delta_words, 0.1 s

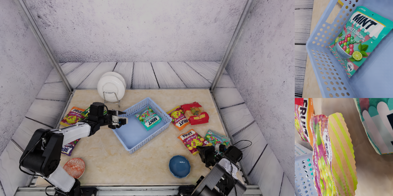R 287 836 352, -37 58 73, 20 81 -54, 16. L -146 755 515, 74 48 48, 1 70 -71, 45. Camera 893, -1 75 66, 100 1 0

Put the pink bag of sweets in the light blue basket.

R left 5 up 37 near 1 tipaway 5 ccw 6 close 15 L left 31 up 13 near 23 tipnear 11 ccw 11 tipright 5 open 1
